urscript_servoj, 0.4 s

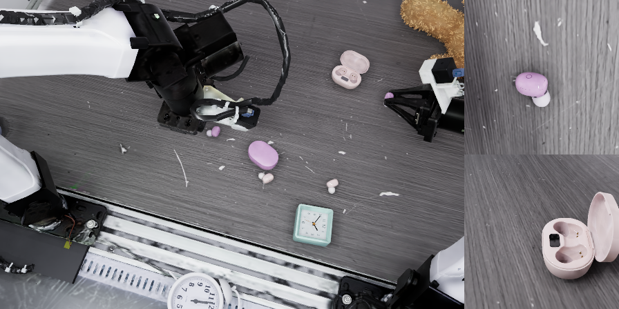R joints -15 121 63 -28 -72 -84, 375 -239 45, 25 92 -31, 96 -28 -5, 19. L joints -48 88 60 -50 -5 46, 215 95 83, 17 -8 -98, -98 3 -18, 34. Camera -96 -56 703, 38 11 -92, 28 -96 0
servoj([-0.2580, 2.1134, 1.1001, -0.4888, -1.2546, -1.4629]) # right
rq_move(203) # right
servoj([-0.8305, 1.5353, 1.0400, -0.8709, -0.0858, 0.8097]) # left
rq_move(164) # left

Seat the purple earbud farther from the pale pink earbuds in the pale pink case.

servoj([-0.2573, 2.1049, 1.1254, -0.4755, -1.2741, -1.4538]) # right
rq_move(212) # right
rq_move(165) # left
